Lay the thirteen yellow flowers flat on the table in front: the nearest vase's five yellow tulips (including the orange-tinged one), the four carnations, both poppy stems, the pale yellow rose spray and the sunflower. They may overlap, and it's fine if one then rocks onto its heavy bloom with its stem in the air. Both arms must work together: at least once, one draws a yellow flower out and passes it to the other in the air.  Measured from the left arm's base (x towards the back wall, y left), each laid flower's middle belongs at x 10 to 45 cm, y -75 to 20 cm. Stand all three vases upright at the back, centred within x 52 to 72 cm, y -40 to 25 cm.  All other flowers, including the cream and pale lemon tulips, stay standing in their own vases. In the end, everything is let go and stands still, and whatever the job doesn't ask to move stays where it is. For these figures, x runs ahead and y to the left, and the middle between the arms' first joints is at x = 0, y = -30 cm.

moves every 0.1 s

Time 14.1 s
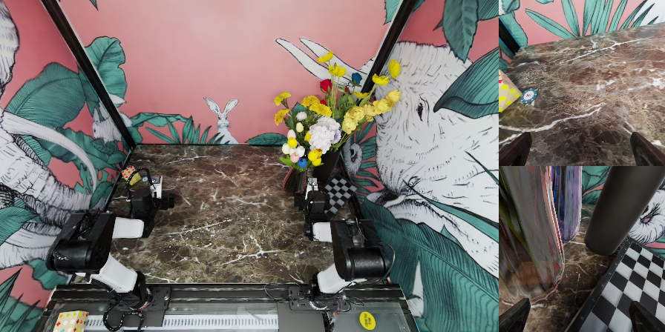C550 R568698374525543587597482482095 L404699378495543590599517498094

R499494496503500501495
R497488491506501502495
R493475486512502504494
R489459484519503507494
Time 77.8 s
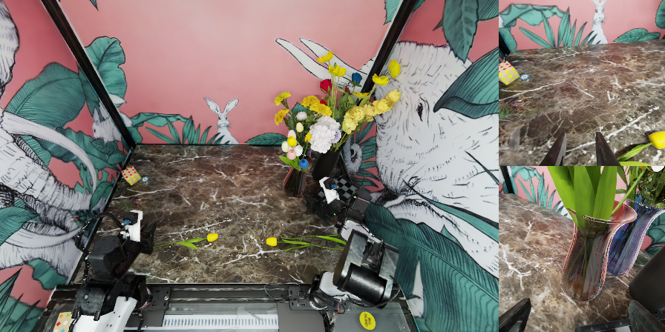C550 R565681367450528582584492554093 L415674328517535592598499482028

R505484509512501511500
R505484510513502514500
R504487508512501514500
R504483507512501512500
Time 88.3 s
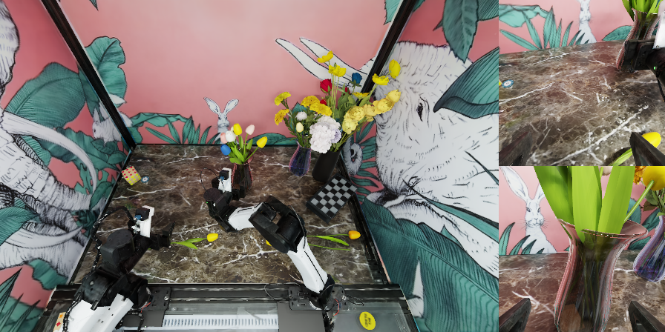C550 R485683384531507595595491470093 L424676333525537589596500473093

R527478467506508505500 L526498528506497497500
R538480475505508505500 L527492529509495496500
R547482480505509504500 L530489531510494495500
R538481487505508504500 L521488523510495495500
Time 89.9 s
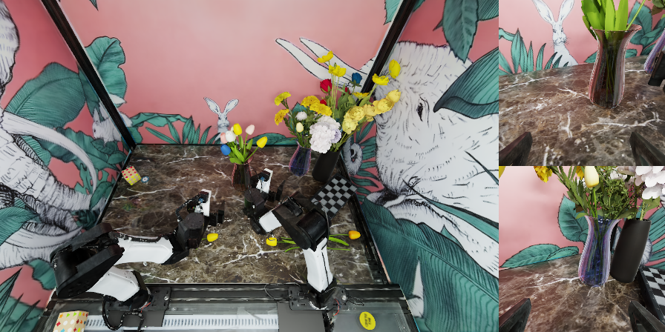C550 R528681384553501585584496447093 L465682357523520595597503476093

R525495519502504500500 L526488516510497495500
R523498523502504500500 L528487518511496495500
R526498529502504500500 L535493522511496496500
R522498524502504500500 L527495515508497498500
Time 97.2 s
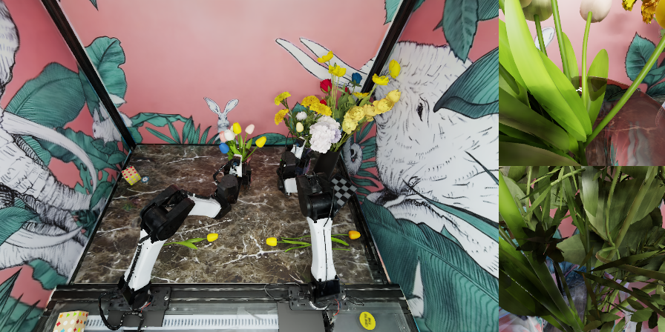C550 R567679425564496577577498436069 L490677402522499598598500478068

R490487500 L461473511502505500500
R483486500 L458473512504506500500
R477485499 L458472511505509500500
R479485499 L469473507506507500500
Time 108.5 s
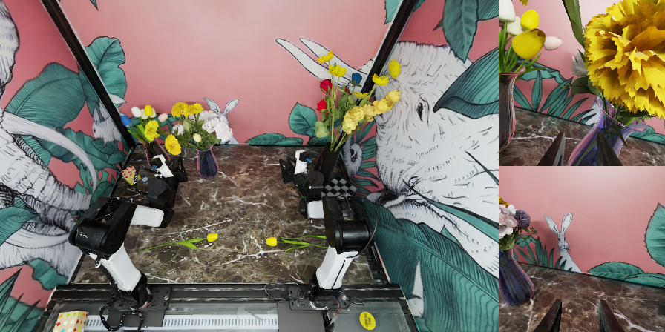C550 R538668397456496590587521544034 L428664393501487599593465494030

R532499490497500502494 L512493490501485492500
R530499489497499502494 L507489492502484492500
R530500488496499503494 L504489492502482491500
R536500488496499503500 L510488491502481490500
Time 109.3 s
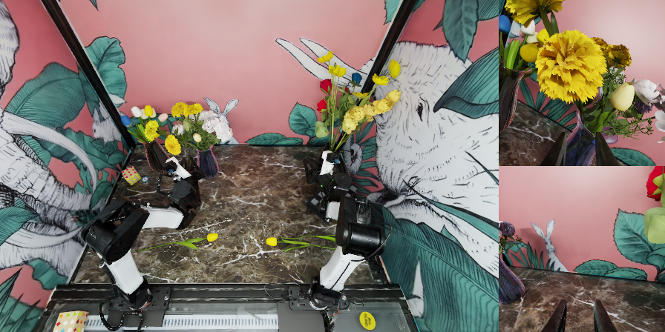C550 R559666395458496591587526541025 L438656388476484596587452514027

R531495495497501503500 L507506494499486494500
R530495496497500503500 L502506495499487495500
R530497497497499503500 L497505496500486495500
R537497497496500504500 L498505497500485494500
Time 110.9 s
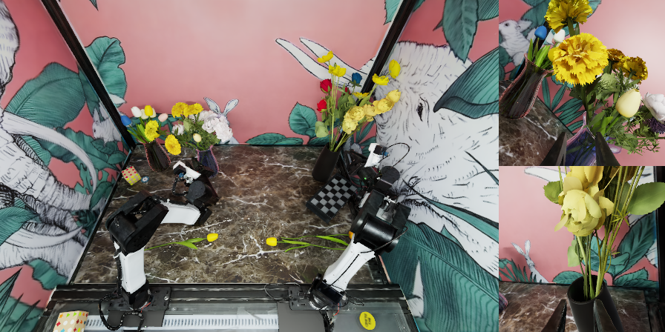C550 R600657398464494593587534536025 L441657385450487586574442534027

R511512502495501504500
R513510503496501504500
R514510503496501504500
R513512503495501504500
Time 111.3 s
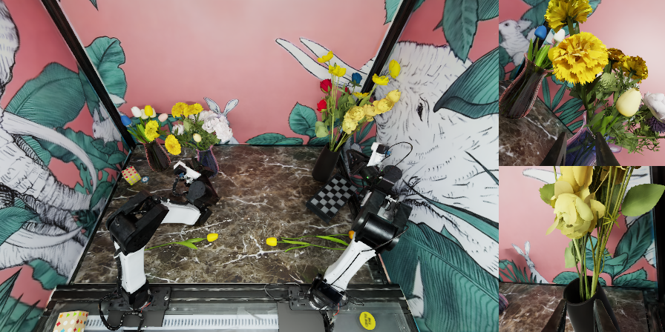C550 R603657399464494593586535536025 L441657385450487586574442534027

R511512502495501504500
R508511501495501503500
R506512501496501503500
R505513501496501503500
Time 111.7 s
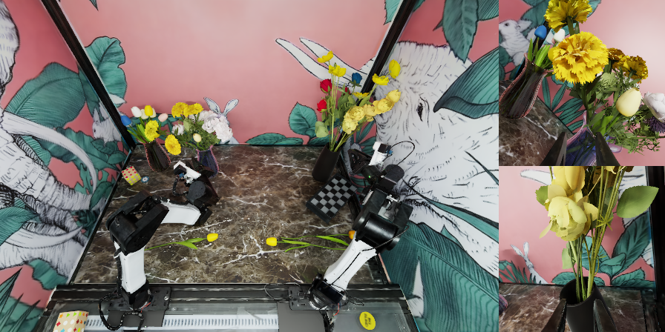C550 R604657399464494593586536536025 L441657385450487586574442534027

R505513500496502503500
R505511500496502503500
R505510500496502503500
R504510500497501502500
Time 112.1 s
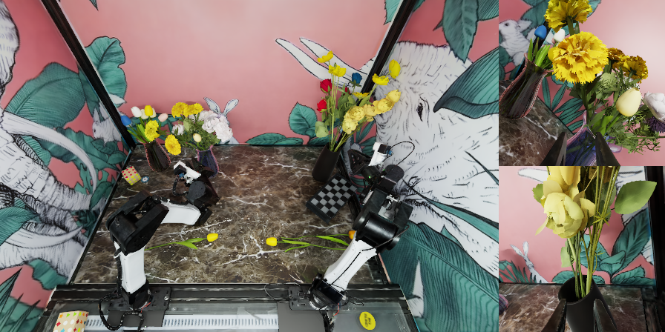C550 R605658399464495593586538535025 L441657385450487586574442534027

R503508500497501502500
R502506500
R501503500
R500502500
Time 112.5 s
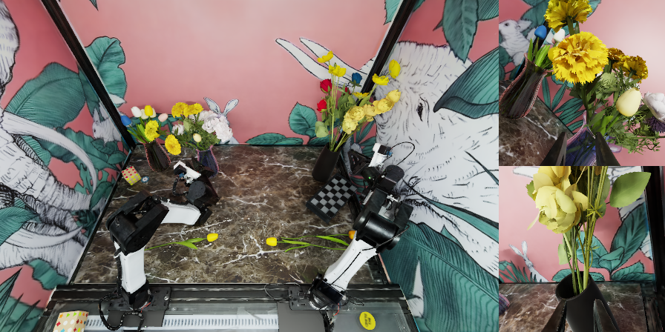C550 R605660399464497593585540534025 L441657385450487586574442534027

hold
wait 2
R499501508500503498495 L499498504501500497500
R499501516499505497495 L499497507502500494500
R496501525499505497494 L497496514503499490500
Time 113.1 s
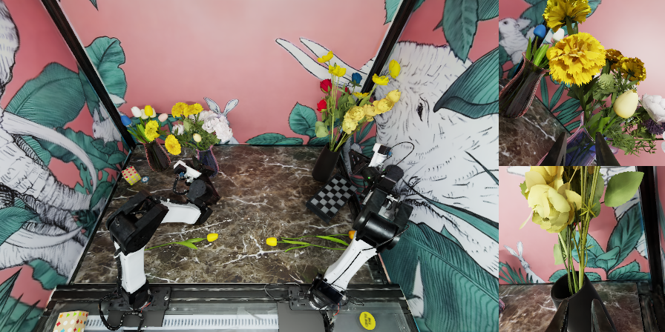C550 R606661401468498595586540531021 L442656386450487586572439533027

R493499532500504498495 L495496520503499487500
R491497535500503498500 L488498525502498490500
R492498534 L482501527500498494500
R495496524 L485505520
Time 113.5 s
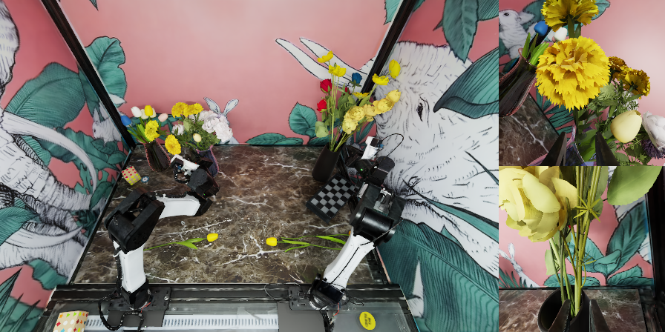C550 R603661411469499595587539529017 L439653393447489584565431532027

R497496519 L490506519
R497496516 L493504517
R496496516 L492502518
R494496514 L491501516
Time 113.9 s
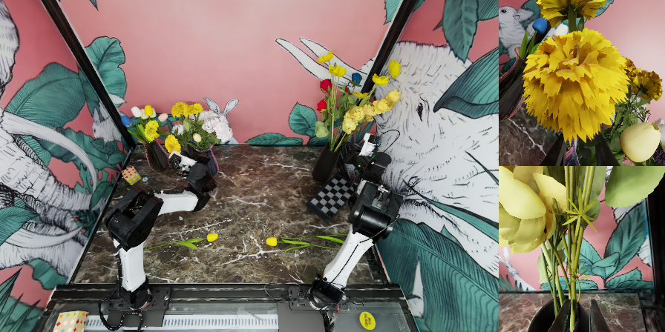C550 R603661415471500596588539527017 L436654398447490584565431533027

R495496510501500499495 L493501514
R496495507501500499495 L495502512
R497496505501499499495 L494501511
R498496505501500499495 L493501511
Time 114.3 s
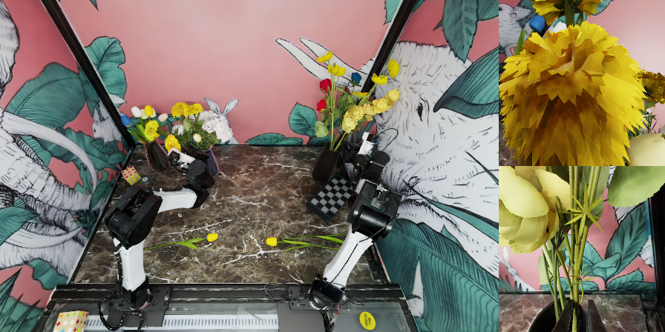C550 R602661416471500596588539527011 L435654401447490584565432533027

R498496504501500499495 L493501511
R498497504501500499495 L494501509
R500498503501500499495 L496502506500501499495
R500498503501500499495 L497502504500501499495
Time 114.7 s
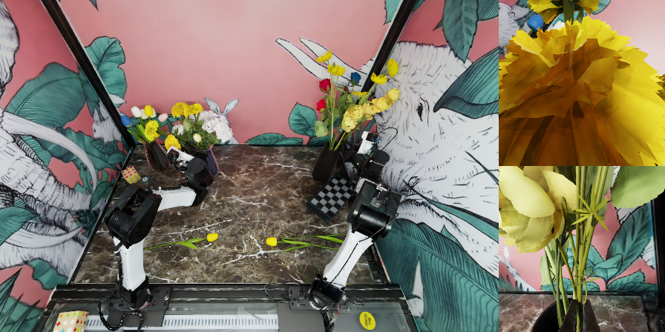C550 R602661417470500595588539528005 L434654402447490584565432533024

R500498502 L497501503500501499494
L497501503500501499494
R500499500501501499507 L497501503500501499494
L497500502500500499494
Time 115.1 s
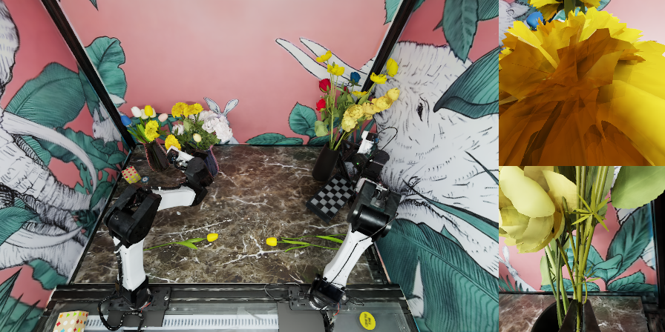C550 R602661417470500595588539528005 L434654403448491585565432533017

L498499501500500500494
L499499500501500500495
L500498500501500500495
L500498500501500500495
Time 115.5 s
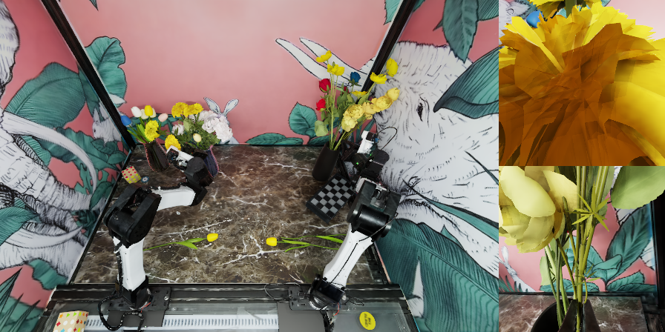C550 R602661417470499596588539527005 L434655403448491585565432533008

L499498500501500500495
hold
hold
hold
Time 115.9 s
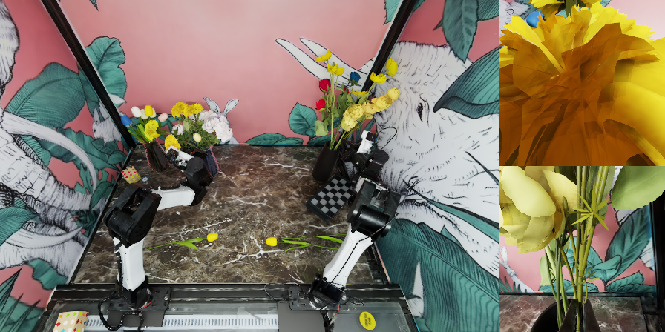C550 R602661417471499596588538527005 L433654403448491585565431532003

hold
L501499499500500500507
R498501499 L501500500
R498501499
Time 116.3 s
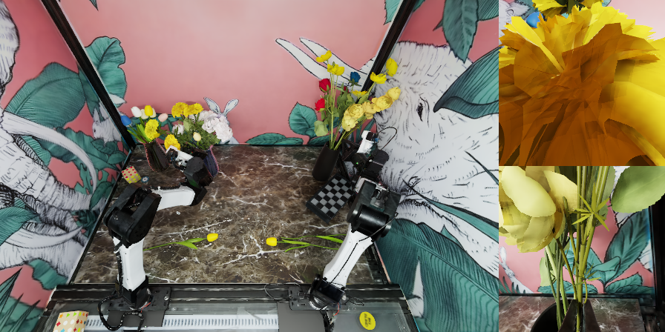C550 R602660417472499596589537527005 L433654403448490585565431532003

R499501499
hold
hold
R498501499
R498501499
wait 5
R501491501 L498492498
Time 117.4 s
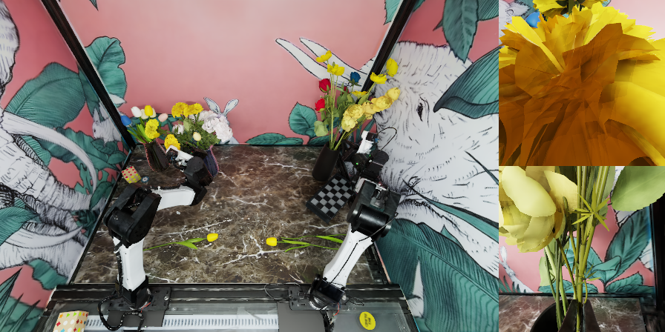C550 R602661417471499596589537527005 L433654403448490585565431532003

R502482502500500500500 L496484496
R504464502502501498500 L493466492
R505445502504503496500 L491447488
R503427499508505493500 L487432485
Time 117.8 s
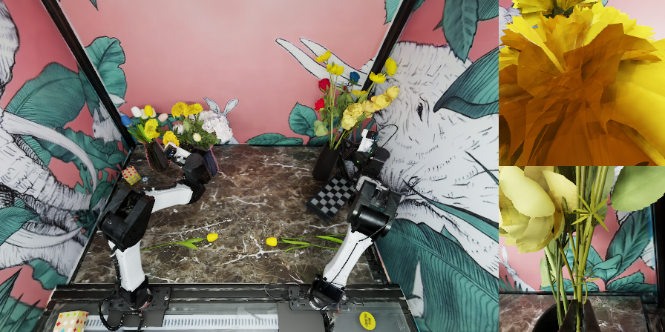C550 R602659418470502596588539527005 L433647402448492585566433534003

R501410495512507490500 L486427484503499498500
R501420494512506490500 L488450488
R498424490512507489500 L489456489
R496433488511508489500 L488456489
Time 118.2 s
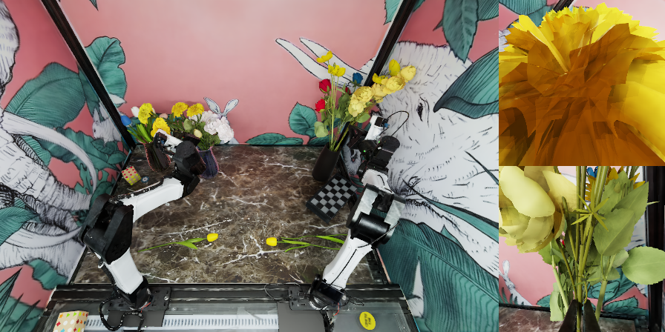C550 R603639417475494597592530525005 L431631400448491585565432533003

R491433484511510489500 L486445487
R487425479513511487500 L484434483
R481421472515512486500 L483431481
R479425468516513486500 L483435481
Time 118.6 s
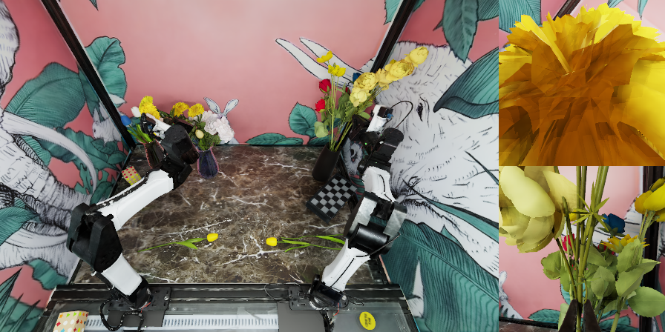C550 R599624413481488597596519521005 L428615397447490584565431533004

R482433468514512488500 L483440481
R486438471512512490500 L483443481
R489441471510512492500 L482446476
R487442470509511493500 L480449470
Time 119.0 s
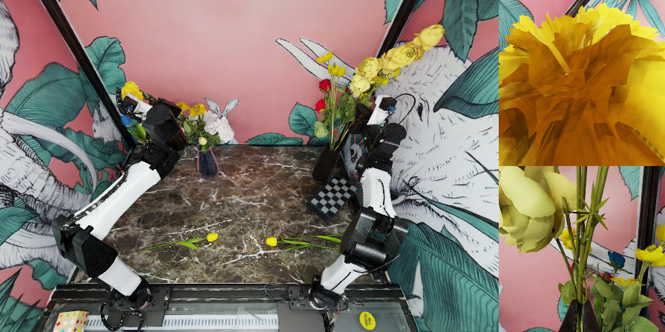C550 R592604404488477597599506514005 L423593392447489584564430531004

R481453466509511493500 L478464463497501501500
R476463462510510492500 L477476458497501501500
R473475460510510493500 L477484456
R482484470508509494500 L483493467
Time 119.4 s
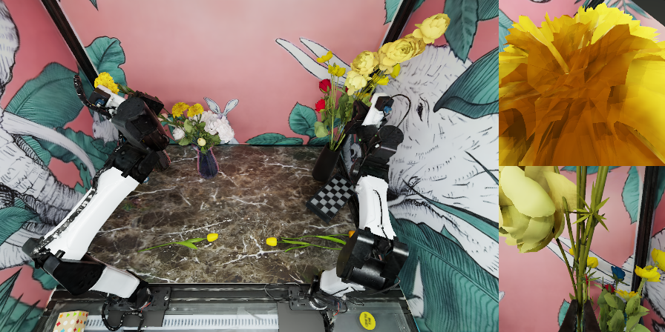C550 R582596394492471595600499508005 L416581379447489584564429530003

R483485470509508494500 L485504472495500500500
R482484468510508494500 L485513475493501499500
R476485461511508494500 L483518472491501498500
R480480466511507494500 L485514475493501498500
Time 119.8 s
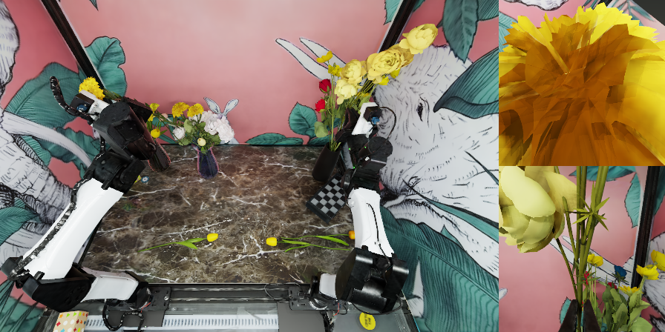C550 R576598388494469595600496505005 L413581372448492585564431533003

R480478464508505495500 L483521479491500496500
R480481465504504496500 L483532486487500494500
R476489464500503497500 L484542490483501493500
R472502468493501497500 L484548492482501491500
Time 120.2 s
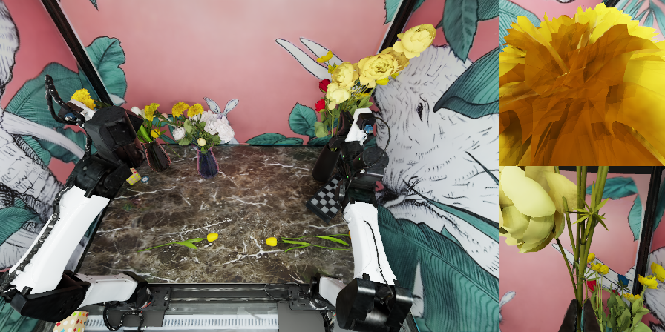C550 R566593376492464593599490504005 L407588367448505585561432541003

R474515474486500497500 L484550490482501488500
R480522484484500497500 L485543490484500489500
R482532489480500497500 L487543491485500488500
R481537490479499497500 L488545494485500488500
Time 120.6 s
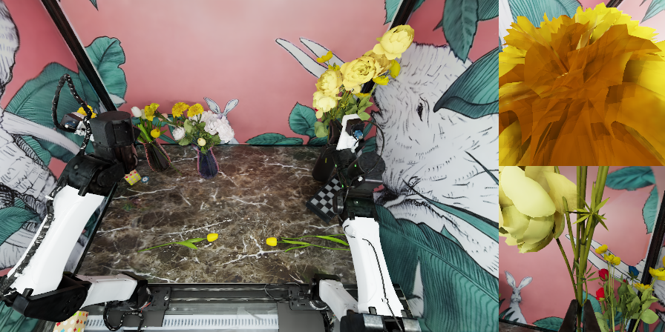C550 R557597370488476596599488510005 L403601366450524583555434552003

R481534489480499497500 L490544496485500489500
R481532486481498496500 L491547499484499489500
R481532486481498496500 L493552502483499489500
R483528486483499496500 L493549503484499490500
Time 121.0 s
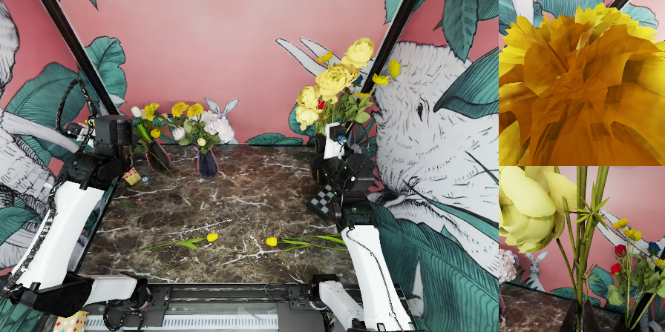C550 R549609367482497598598489518005 L400613367453541578548438562003

R482527486484498496500 L494551503484499489500
R482524485484498495500 L494553503483499489500
R484520485486498496500 L494551503483499490500
R484519484486498496500 L495553503482499490500
